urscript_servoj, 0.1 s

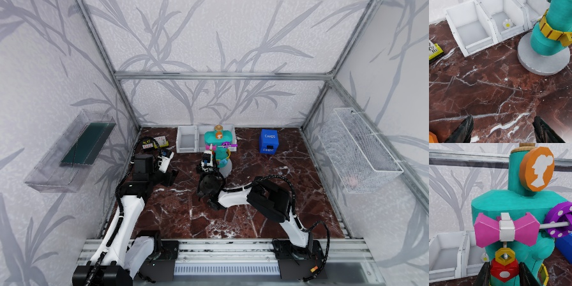R joints 65 127 74 71 73 -18, 356 67 216, 99 -15 8, -16 -99 2, 27. L joints 1 54 42 -31 19 16, 289 249 193, 69 -32 -65, -42 -91 0, 56. Camera -120 57 887, 63 -1 -77, 0 -100 1
servoj([1.1309, 2.2106, 1.2882, 1.2377, 1.2825, -0.3163]) # right
rq_move(179) # right
servoj([0.0112, 0.9350, 0.7382, -0.5326, 0.3275, 0.2778]) # left
rq_move(95) # left

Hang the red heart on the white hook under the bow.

servoj([1.1297, 2.2014, 1.2812, 1.2438, 1.2988, -0.3297]) # right
rq_move(210) # right
rq_move(97) # left
